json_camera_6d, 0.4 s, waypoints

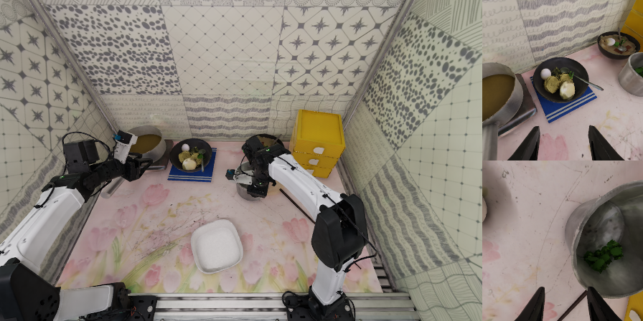R 55 109 763, -9 49 87, 24 -84 50, 43. L -338 -4 707, 44 -28 85, 86 38 -33, 50. Camera 800, 1 -63 -78
{"right": {"position": [0.055, 0.109, 0.763], "rotation": [-0.967, -0.252, 0.037, 0.237, -0.836, 0.495], "gripper": 0.043}, "left": {"position": [-0.338, -0.004, 0.707], "rotation": [0.236, -0.880, -0.411, 0.864, 0.384, -0.325], "gripper": 0.050}}

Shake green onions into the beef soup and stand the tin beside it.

{"right": {"position": [0.070, 0.101, 0.707], "rotation": [-0.838, -0.546, -0.016, 0.505, -0.786, 0.356], "gripper": 0.050}, "left": {"position": [-0.337, -0.004, 0.706], "rotation": [0.237, -0.881, -0.409, 0.869, 0.381, -0.317], "gripper": 0.050}}
